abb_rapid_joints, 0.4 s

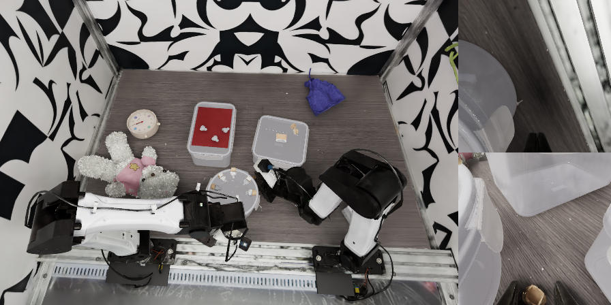R joints 41 110 17 66 -13 -7, 249 -33 18, 50 75 -44, 83 -56 0, 28. L joints -78 76 47 -53 -11 39, 70 89 70, 18 -8 -98, -88 44 -20, 0. Camera -99 29 843, 47 3 -88, 5 -100 -1
T_ROB_R: MoveAbsJ [40.7,109.7,17.0,65.9,-13.4,-7.1], vmax, fine, tool0;
T_ROB_R: g_MoveTo 28.0;
T_ROB_L: MoveAbsJ [-78.0,76.0,46.8,-52.7,-11.2,39.1], vmax, fine, tool0;
T_ROB_L: g_MoveTo 0.0;

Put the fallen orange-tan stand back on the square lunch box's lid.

T_ROB_R: MoveAbsJ [40.7,110.0,17.0,66.3,-13.7,-7.6], vmax, fine, tool0;
T_ROB_R: g_MoveTo 8.1;
